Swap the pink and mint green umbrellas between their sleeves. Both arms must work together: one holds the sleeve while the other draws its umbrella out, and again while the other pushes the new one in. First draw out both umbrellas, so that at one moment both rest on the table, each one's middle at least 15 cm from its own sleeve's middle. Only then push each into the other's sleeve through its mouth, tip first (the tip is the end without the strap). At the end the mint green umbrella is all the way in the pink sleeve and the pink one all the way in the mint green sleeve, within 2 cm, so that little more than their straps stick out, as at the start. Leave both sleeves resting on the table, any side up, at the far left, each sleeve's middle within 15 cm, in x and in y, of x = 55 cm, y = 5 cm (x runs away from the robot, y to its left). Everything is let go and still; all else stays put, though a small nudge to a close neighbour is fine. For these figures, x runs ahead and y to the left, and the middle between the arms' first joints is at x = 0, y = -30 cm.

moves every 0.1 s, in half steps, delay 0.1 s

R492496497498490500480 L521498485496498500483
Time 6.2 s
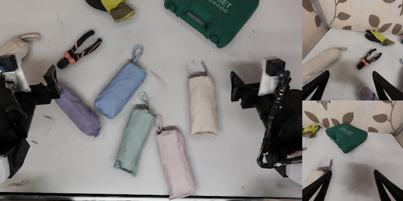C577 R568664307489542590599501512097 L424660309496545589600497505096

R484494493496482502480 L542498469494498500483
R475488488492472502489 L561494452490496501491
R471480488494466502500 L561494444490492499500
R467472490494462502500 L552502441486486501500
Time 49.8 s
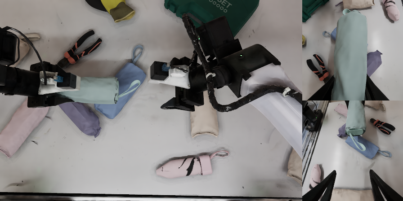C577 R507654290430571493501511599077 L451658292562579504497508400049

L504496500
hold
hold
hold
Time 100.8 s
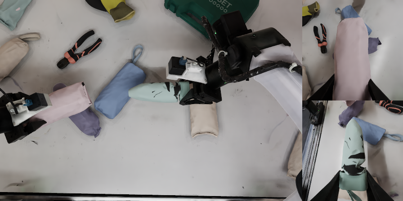C577 R520660290436574480502527596052 L436661282553580528532512406050

R480466503497500518490 L549476547522534499490
R482468503497500518490 L543476541520530497490
R484470503497500516490 L538478536518526497490
R488478501497500512490 L540480536516526495490
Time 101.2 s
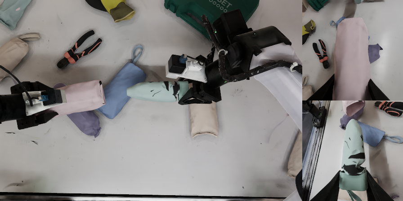C577 R518658290433572480501528596052 L442660286557579524517517403050

R494488498499500508490 L538480532516524495490
R498496498 L528480526514518495490
L524480525512516495490
L523480523512514495490
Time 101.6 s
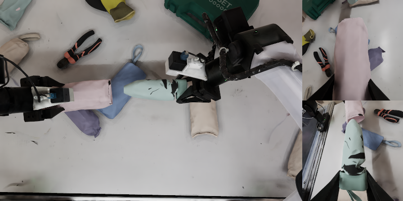C577 R517655290430568479500529596052 L447660289559578521506521403050

L523482523510514495490
L523482521510514493490
R502504500 L523482521510514493490
L521482519508512494490
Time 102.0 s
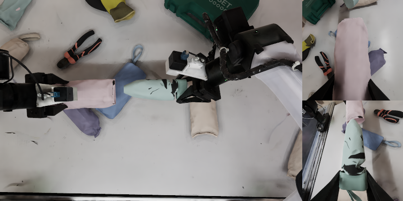C577 R517655290430568479500529596052 L449660291561577519501523403050

L517482515508508496490
L513482513508506496490
L509484511506504496490
L507484512506504496490
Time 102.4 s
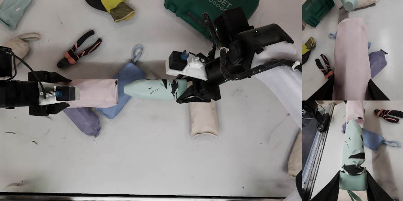C577 R517655290430568479500529596052 L450660291562577518499524403050

L507484512506504496490
L507486510504502496490
L504492504
L504498500
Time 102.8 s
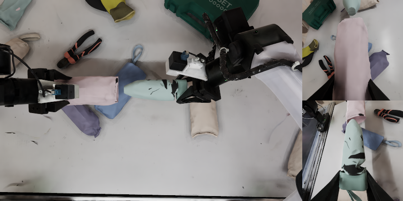C577 R517655290430568479500529596052 L451658293563575519498527404050

hold
hold
hold
hold
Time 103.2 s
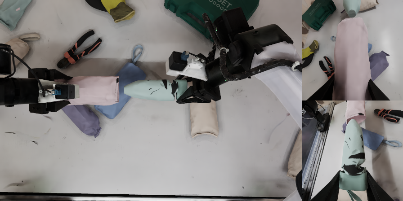C577 R517655290430568479500529596052 L451658292564575519498527404050

R486502503
R470504504498498500490
R458504505
R454502505
R454496507500498502490
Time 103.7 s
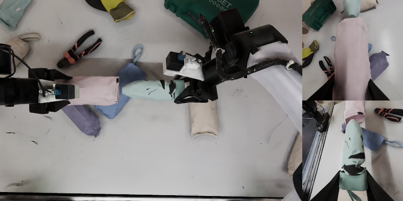C577 R515657290430568478500531595052 L451658292564575519498527404050

R467488512
R471488514
R471488512
R466490508500498502490
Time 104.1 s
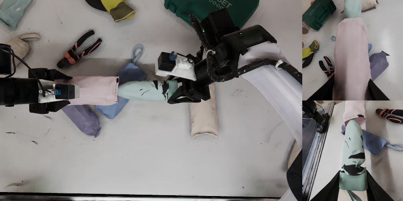C577 R511658291430568477499531595052 L451658292564575519498527404050

R464490508
R466490508
R472488506
R478488505
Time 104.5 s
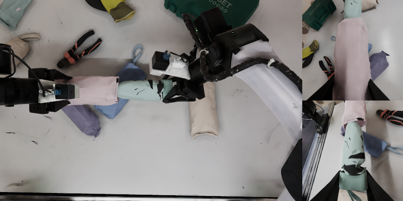C577 R508658291431568476498531595052 L451658292564575519498526404050

R480486507
R482488507
R484488507
R484488507
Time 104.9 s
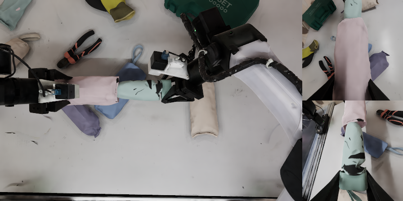C577 R508658291431568476498532595052 L451658292564575519498526404050

R484488507
R486488505
R490494501
R496498500
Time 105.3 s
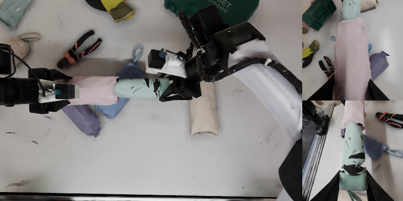C577 R506657292430568477498530595052 L451658292564575519498526404050

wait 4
R498496498
R496494498
R494494496
R490494497
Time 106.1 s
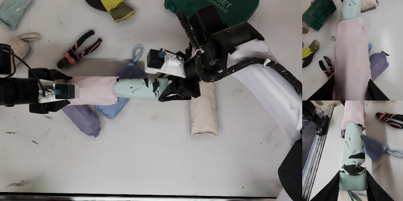C577 R506657292430568477498531595052 L451658292564575519498526404050

R488494497
R486494497
R486494499
R486494501
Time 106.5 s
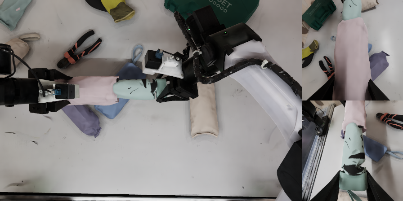C577 R504657291430568476498531595052 L451658292564575519498526404050

R486496501
R486496501
R486498499
R484498499
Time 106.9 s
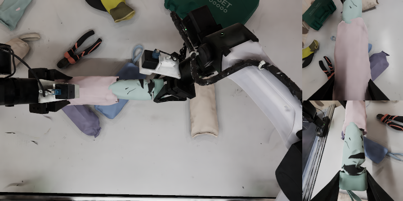C577 R503657291430568476498532595052 L451658292564575519498526404050

R488498501
R492498502
R496498502
hold
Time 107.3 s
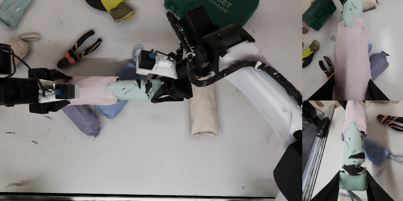C577 R501657291430568476498532595052 L451658292564575519498526404050

hold
R484498501
R470498500
R456498499
R452500499
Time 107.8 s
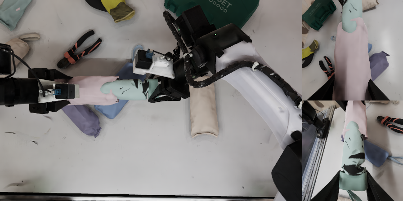C577 R498656291430567476498532595052 L451658293564575519498526404050

R450498499
R450498501
R448498499500500498490
R448498499
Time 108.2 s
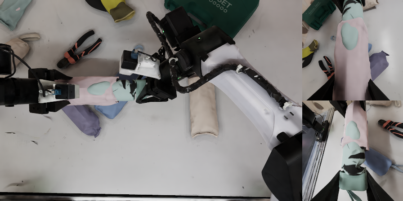C577 R490656291430567475498533594052 L451658292563575519498526403050

R444496500
R444496498504502498490
R448496497 L502496500
R454496499504502496490 L502496502
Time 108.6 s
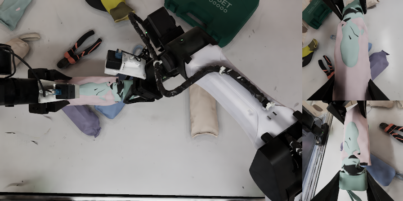C577 R482656290431568475500534594052 L451658292563576519498526403050

R460496501 L502496502
R472498502 L502498502
R482500501
R484500501
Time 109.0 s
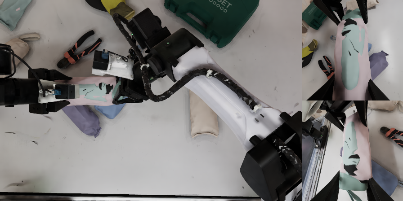C577 R477656290431568475500534594052 L451658292563575519498526403050

R480500501506500498490
R478500499506500496490
R478500499506500496490
R482502501506500498490
